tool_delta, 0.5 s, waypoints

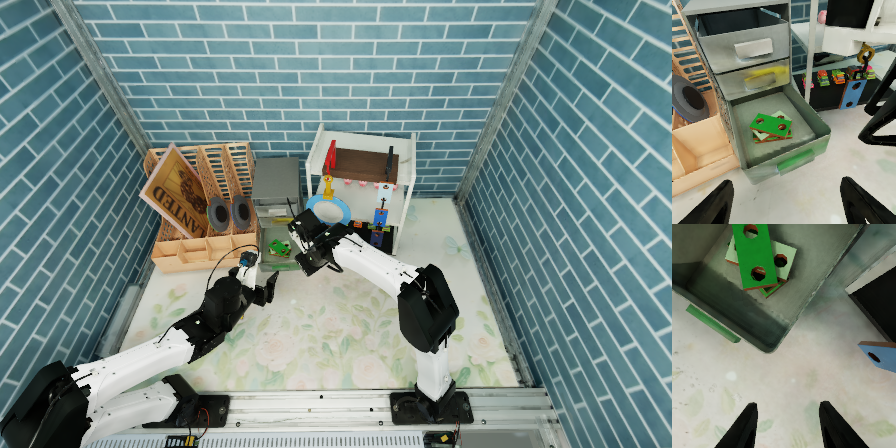R -71 754 480, -27 89 36, 76 -3 64, 45. L -196 725 432, 29 33 90, 95 4 -32, 76. Camera 894, 0 77 64, 100 -1 0

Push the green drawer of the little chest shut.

R377553447489497528499 L446518573541514483501
